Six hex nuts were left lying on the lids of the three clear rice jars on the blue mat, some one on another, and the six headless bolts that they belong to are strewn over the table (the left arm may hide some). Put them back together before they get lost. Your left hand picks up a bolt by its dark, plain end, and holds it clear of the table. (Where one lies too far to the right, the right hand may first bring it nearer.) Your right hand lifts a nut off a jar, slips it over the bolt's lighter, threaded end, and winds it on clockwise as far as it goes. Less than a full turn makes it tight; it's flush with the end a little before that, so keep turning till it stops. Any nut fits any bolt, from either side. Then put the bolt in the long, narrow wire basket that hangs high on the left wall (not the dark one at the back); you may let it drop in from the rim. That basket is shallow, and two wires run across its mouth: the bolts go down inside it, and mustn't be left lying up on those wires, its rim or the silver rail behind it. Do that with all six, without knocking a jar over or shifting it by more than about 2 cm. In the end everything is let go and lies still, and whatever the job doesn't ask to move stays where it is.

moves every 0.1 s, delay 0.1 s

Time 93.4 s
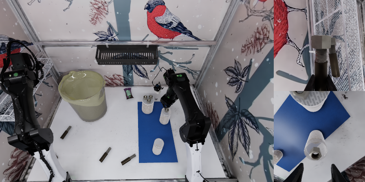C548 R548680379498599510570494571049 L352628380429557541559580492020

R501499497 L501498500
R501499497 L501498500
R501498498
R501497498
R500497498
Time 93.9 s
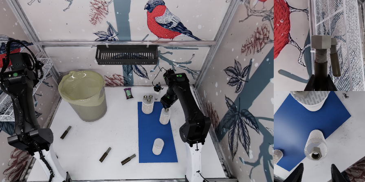C548 R548680379498600509570495571049 L352627380429556542559580492020

R500497498
R500497498
R500497498 L501501501500500499524
R500497498 L501501501500500499524
R500497498 L500503501499500499520
R500498498 L500514502496500498500
R500498498 L500520502494500497500
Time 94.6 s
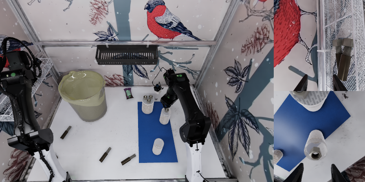C548 R548680379498599510570494571049 L352623380428553545557582496042

R500499498 L500519502494500497500
R500499497 L503508501498500499500
R500500497 L507501501500500500500
R500501497 L518489501505501500500
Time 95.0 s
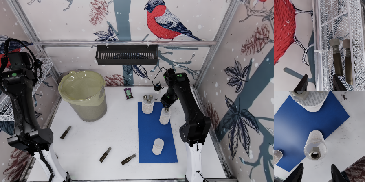C548 R548679379498599511570494571049 L352627380429556542559581493042

R500501497 L528472499511501501500
R500500497 L547465493514504497500
R501501497 L560464488516507494500
R501501497 L571475480513510488500
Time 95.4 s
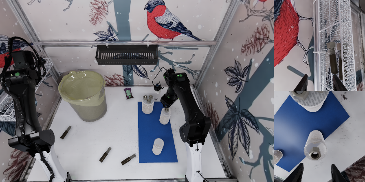C548 R548679379498599511570494571049 L363619380431552551560580499042

R501501497 L577488476509512483500
R500501497 L576507475505514480506
R500501497 L574526474501514479506
R501501497 L568546470498514480500
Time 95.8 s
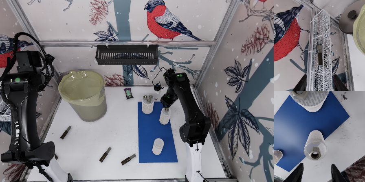C548 R548679379498599511570494571049 L386617370447557563571570496048

R501501497 L564550470500513482500
R501501497 L561549471502513483500
R500501497 L560544475505514483500
R500501497 L560543477505514483500
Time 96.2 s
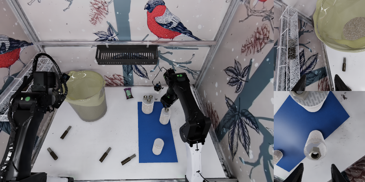C548 R548679379498599511570494571049 L405635357466568565579558481048

R500501497 L560545477503515483500
R500501497 L561546476501516483500
R501501497 L561547475499516483500
R501501497 L561548473497517483500
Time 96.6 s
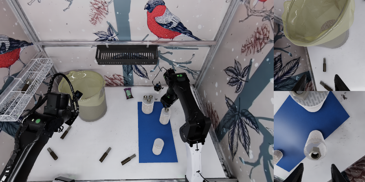C548 R548679379498599511570494571049 L423652346487572568582546467048

R501501497 L561548472496517484500
R500500497 L561549470495518485500
R501500497 L562549469494518485500
R501500497 L561550469492518486500
